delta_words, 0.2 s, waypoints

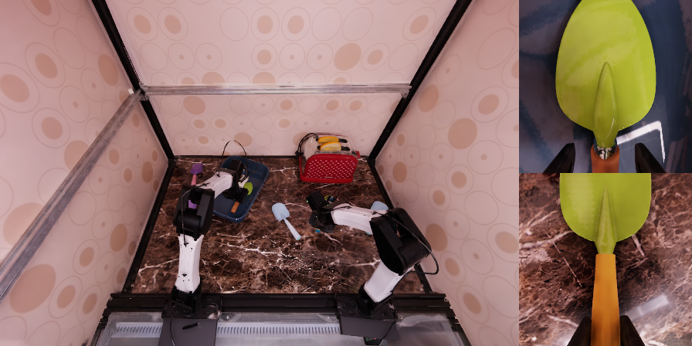R 271 881 438, 16 93 32, 89 1 -46, 23. L -101 877 568, 10 97 21, 92 -1 -40, 48. Camera 905, 0 77 64, 100 0 0

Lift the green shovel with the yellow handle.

R up 4 near 2 tipaway 0 close 23 L left 1 up 7 tipaway 0 open 1
